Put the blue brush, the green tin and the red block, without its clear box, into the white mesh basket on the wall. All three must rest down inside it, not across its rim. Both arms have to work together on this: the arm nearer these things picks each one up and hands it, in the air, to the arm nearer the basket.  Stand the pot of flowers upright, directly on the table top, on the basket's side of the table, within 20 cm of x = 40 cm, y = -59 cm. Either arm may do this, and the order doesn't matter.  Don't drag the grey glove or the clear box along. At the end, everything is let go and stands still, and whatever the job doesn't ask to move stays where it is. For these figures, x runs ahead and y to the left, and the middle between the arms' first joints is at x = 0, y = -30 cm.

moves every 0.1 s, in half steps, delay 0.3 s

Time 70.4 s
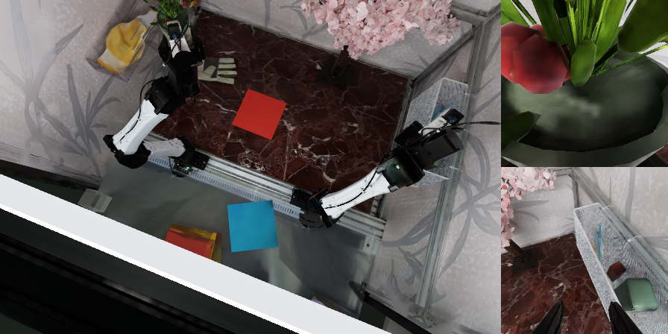C577 R628680317557554562573501432042 L452674393480507598598503520078

L695568491500562483490
L694574483500562483490
L695574476500562485490
L691576467500562485490
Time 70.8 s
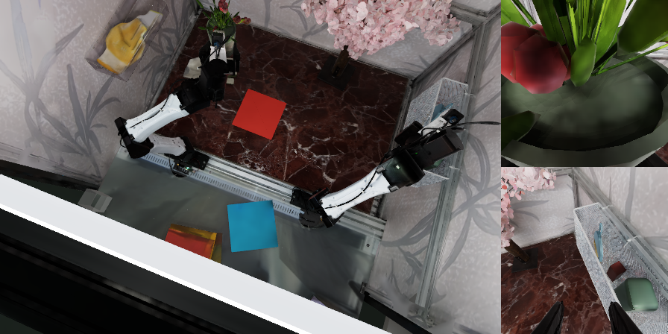C577 R628680317557554562573501432042 L483689395512513598599504487078

L688576459502564484490
L681576452503564486490
L677576447505566485490
L671578438507568484490
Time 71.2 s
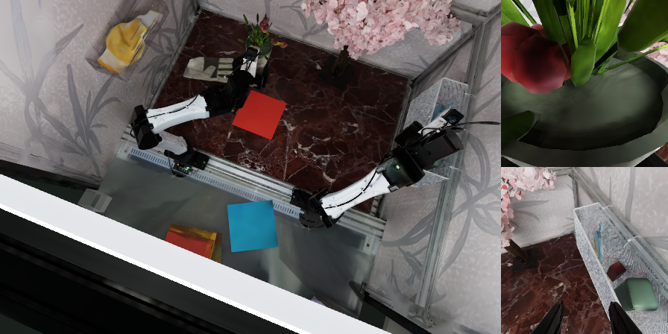C577 R628680317557554562573501432042 L509704393537517591593503462078

L666580431507568484490
L659584424508570482490
L655582419510572481490
L646584412509574479490
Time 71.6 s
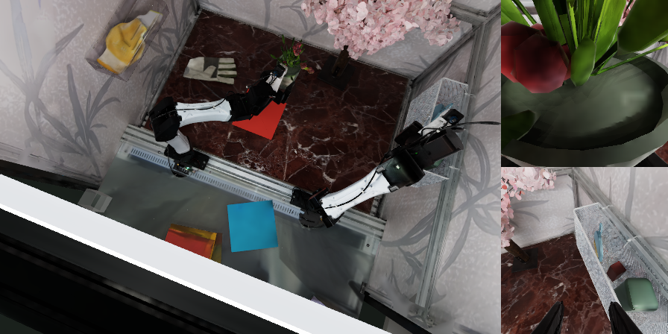C577 R628680317557554562573501432042 L535723387561522576577502437078

L638584408510574477490
L629578408510572472490
L625566409510570466490
L603556422512558465490
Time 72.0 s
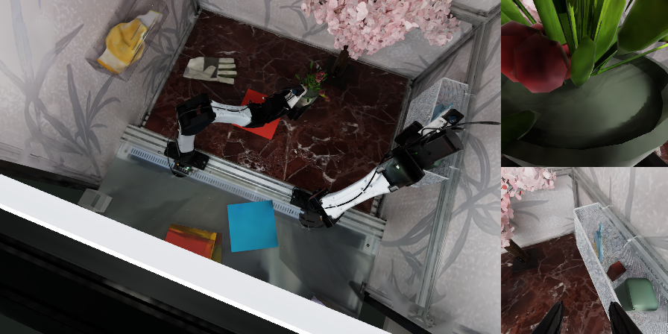C577 R628680317557554562573501432042 L560752376583527549551501414078

L580552436511548468490
L551532454510534470490
L533516470509522473490
L519506477507516480490
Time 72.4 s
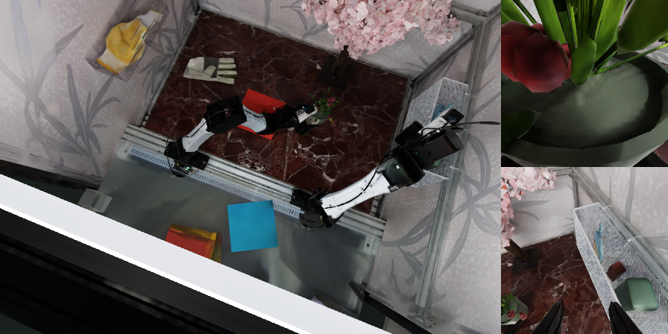C577 R628680317557554562573501432042 L576777366593528523525498403078

L510514481506512487490
L503514481506510493490
L500514483505510496490
L500514483503508497490
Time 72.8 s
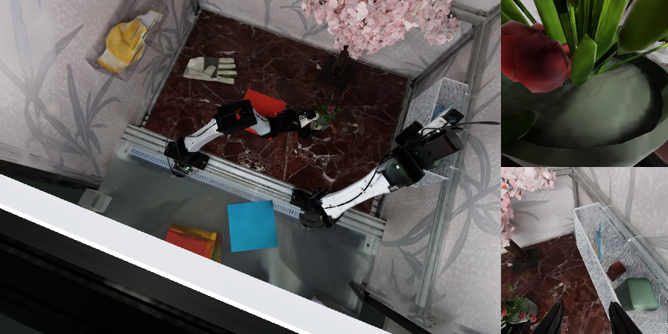C577 R628680317557554562573501432042 L581783363597520516517498402078

L500514483503508497490
L500514483501508497490
L500514483501508497490
L498514484502508499490
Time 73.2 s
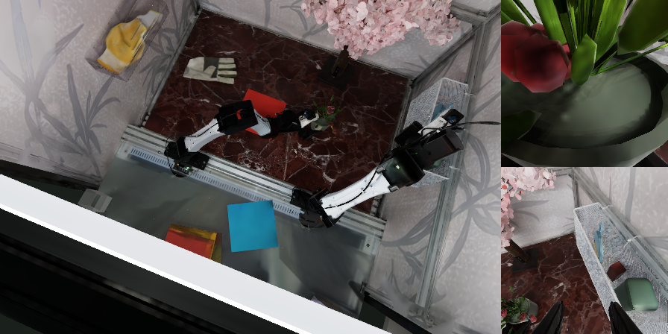C577 R628680317557554562573501432042 L581783363597518516516499401078

L499512486501508502490
L497512488499506503490
L498512490
L498512494
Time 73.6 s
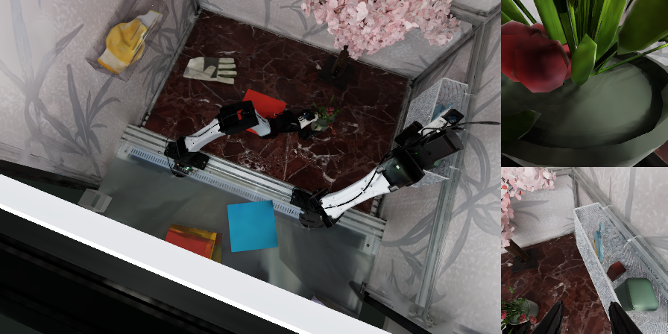C577 R628680317557554562573501432042 L581783363598515515515499401078

L497512497
L497512497
L497512497
L497512497
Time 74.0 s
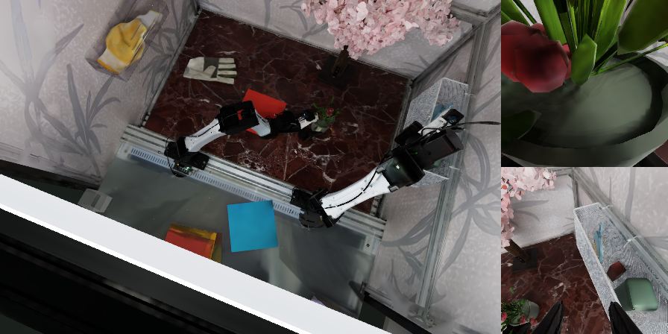C577 R628680317557554562573501432042 L581783362598515512513500401078

L497512497
L497512497
L497512497
L497512497
L497512497
L497510497
L497510499
L498510501
L498510501
L498510501
L498510501
L498510501
L498510501500500504514
L498510501500500504511
L498510501499500503510
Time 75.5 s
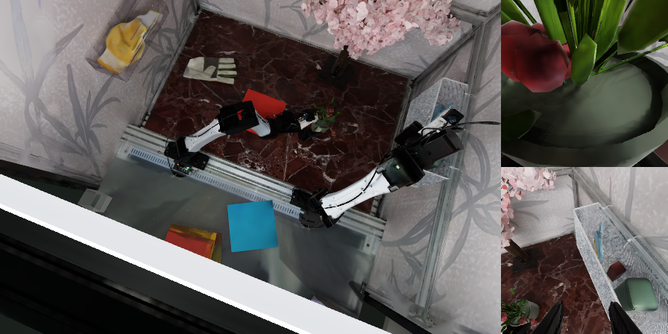C577 R628680317557554562573501432042 L581783361598515512512500401078

L503486507
L502482510500496496500
L502482510500496496500
L497480508500498496500
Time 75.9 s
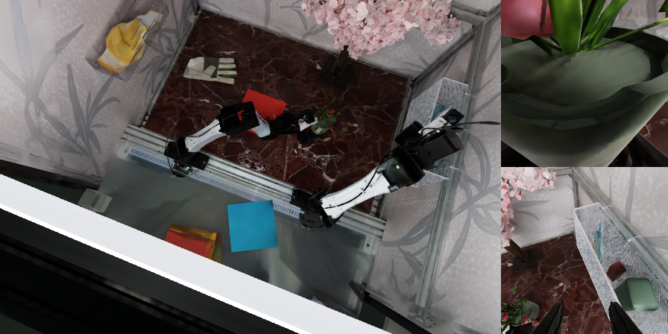C577 R628680317557554562573501432042 L581786360598519511511500401087

L492478507502498495500
L472474505501498497500
L452468500
L436464497499498503500
L435456498499498503500
L434450503499498503500
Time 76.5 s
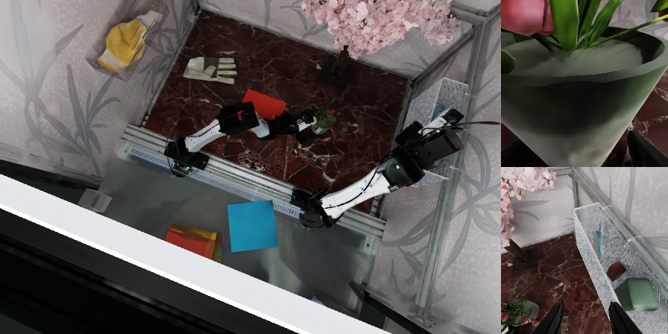C577 R628680317557554562573501432042 L578786359598519511511500401087

L440444507
L460440512502498495500
L464422512504498490500
L461406509504498488500
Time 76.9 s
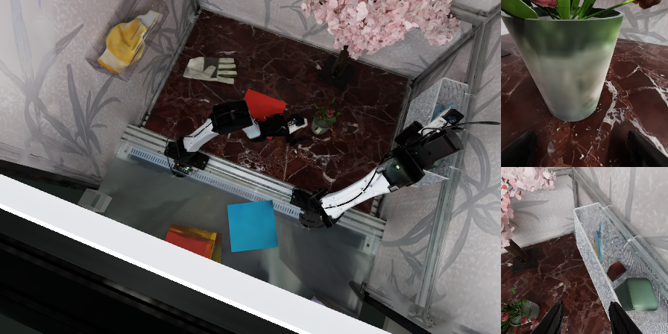C577 R628680317557554562573501432042 L566788356596527510511499401087

L465400510507498484500
L479398513508498482500
L496418512508498482500
L501438513507498484500
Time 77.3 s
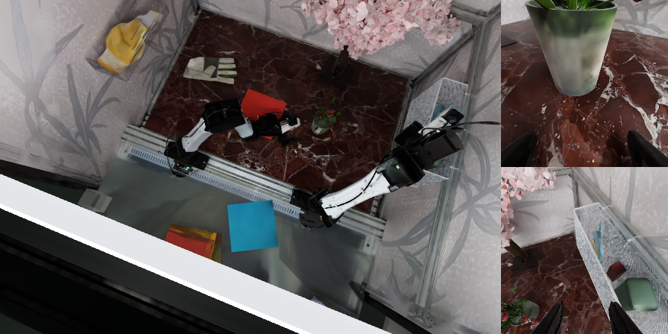C577 R628680317557554562573501432042 L558787356594532510511498401087

L503446514506498487500
L505446513506498487500
L505444513507498484500
L505442513507498484500
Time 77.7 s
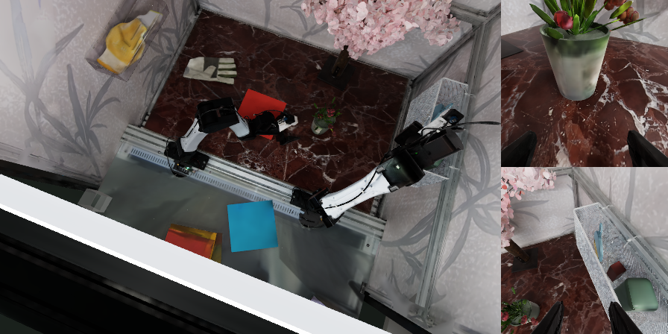C577 R628680317557554562573501432042 L555781356595530510511498401087

L505446513507498484500
L506456509506498487500
L504474505505500491500
L503490501
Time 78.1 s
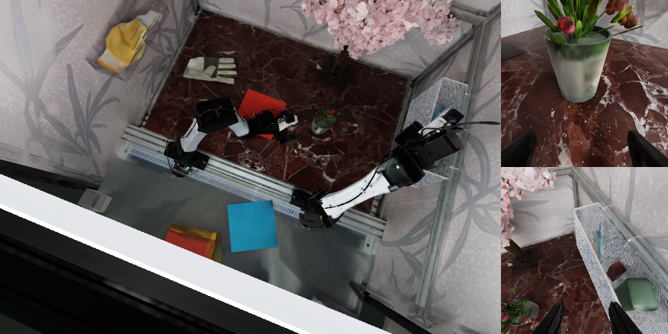C577 R628680317557554562573501432042 L555779357595528511512498401087

hold
hold
hold
hold
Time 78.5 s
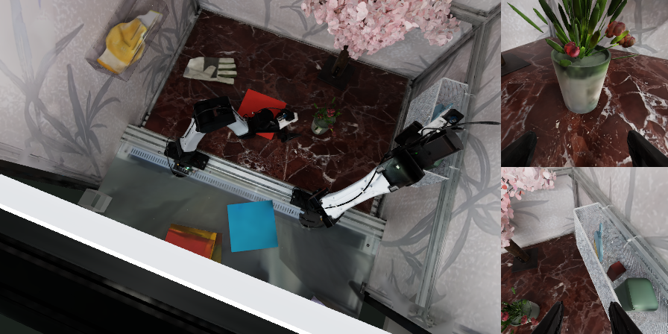C577 R628680317557554562573501432042 L556774357596524512512499401087

hold
hold
hold
hold
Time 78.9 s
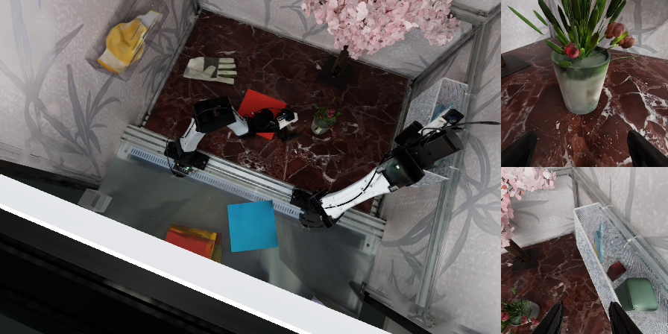C577 R628680317557554562573501432042 L556774357597523512512500401087

hold
hold
hold
hold
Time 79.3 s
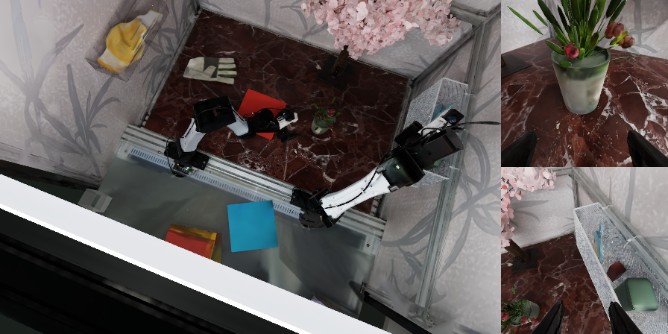C577 R628680317557554562573501432042 L556774357597523512512500401087

hold
hold
hold
hold
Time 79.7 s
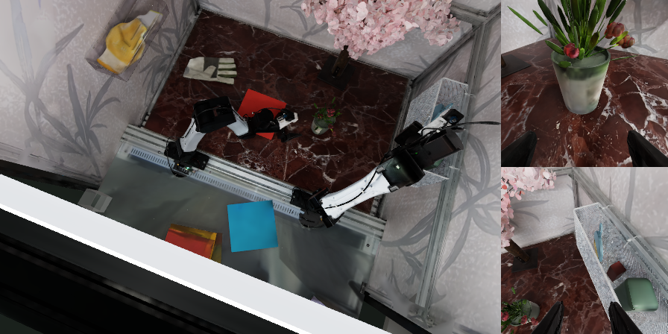C577 R628680317557554562573501432042 L556774357597523512512500401087

done
